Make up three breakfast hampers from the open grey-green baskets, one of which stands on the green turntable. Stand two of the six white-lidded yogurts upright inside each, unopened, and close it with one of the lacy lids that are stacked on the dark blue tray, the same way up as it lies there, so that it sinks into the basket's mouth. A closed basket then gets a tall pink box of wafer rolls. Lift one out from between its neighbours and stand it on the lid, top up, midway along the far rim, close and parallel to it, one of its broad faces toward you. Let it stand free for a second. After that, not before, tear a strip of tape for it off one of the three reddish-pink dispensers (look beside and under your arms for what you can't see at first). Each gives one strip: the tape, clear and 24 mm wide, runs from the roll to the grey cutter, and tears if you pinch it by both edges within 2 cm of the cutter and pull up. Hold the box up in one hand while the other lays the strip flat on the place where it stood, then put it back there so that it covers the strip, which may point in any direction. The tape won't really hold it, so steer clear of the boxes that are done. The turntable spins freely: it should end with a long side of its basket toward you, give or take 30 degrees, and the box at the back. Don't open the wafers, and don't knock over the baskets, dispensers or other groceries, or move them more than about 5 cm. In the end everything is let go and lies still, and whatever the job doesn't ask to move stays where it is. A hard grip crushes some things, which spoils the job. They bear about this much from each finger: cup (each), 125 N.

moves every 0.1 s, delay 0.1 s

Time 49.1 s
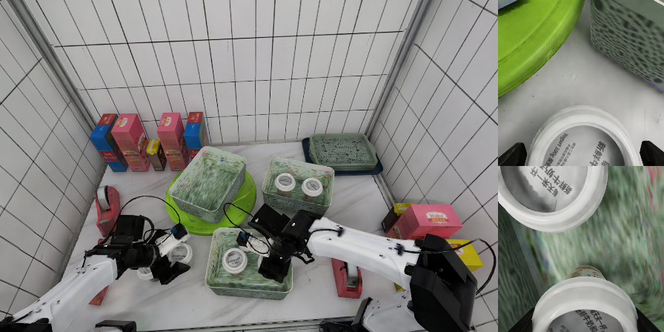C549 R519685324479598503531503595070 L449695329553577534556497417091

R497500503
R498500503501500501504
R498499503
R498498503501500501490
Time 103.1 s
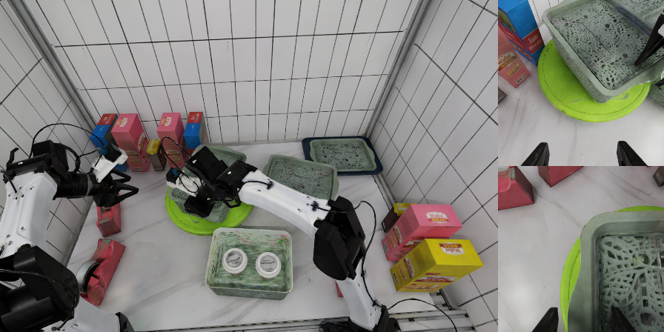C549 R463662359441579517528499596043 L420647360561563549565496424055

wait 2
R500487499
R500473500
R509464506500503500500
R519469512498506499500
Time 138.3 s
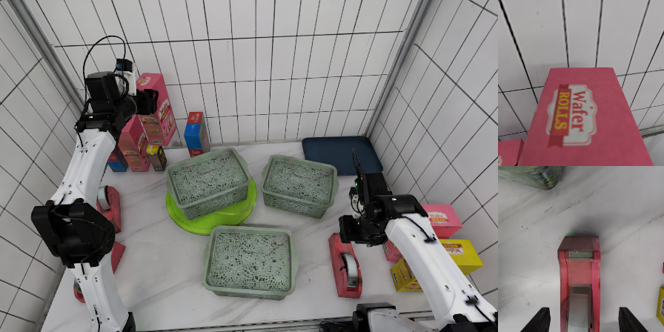C549 R579672334498598522600502499056 L424615425515526595599496486062

L533464459503525499490
L540476458501526500490
L536480461501522500490
L537485461501524500490
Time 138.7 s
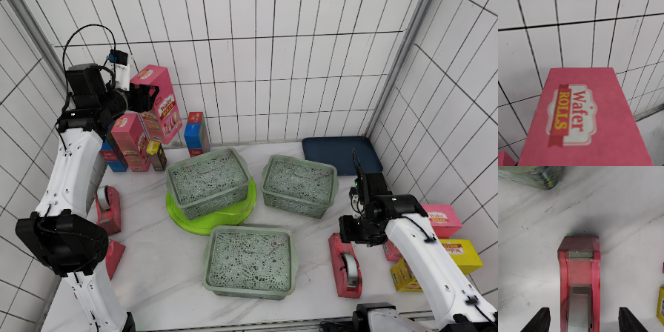C549 R579672334498598522600502499056 L431606416534524591594496466062

L539490462501526499490
L542496462500529499490
L543499463500530499490
L541498463500531500490
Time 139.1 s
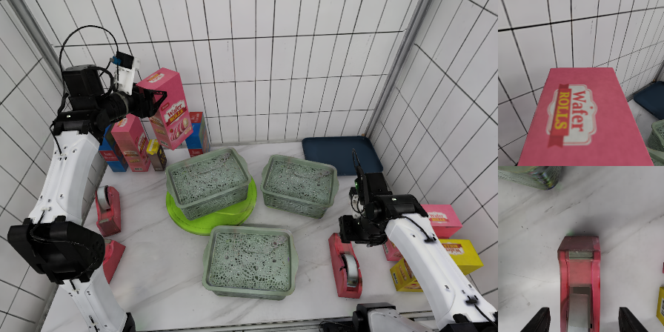C549 R579672334498598522600502499056 L440605408552523582585496447062

L540498462500531500490
L539500463500531500490
L538502465501531499490
L534509470500529499490
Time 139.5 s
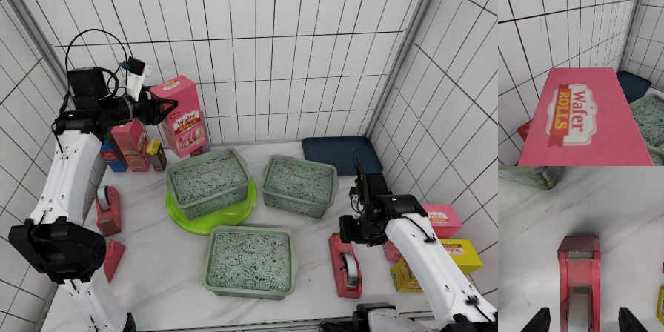C549 R579672334498598522600502499056 L450605400572524566568496427062

L529517475498526499490
L524518480497522499490
L518513483498517498490
L513510486499512498490
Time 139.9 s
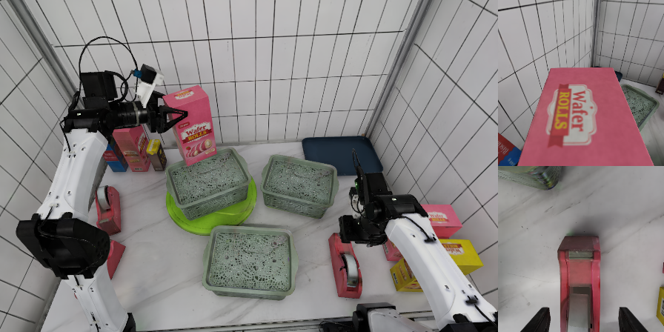C549 R579672334498598522600502499056 L458610395583524549552496414062

L508508489499509498490
L506510491499507498490
L506506491500506498490
L505505490500506498490
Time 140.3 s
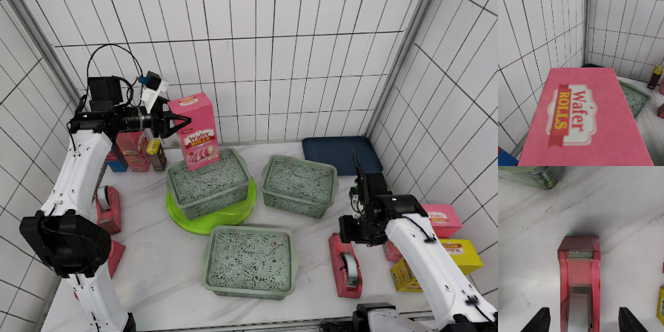C549 R579672334498598522600502499056 L459615395586525545547495412062

L505500489501505498490
L505496488502505497490
L504496489501504498490
L504495490500504498490
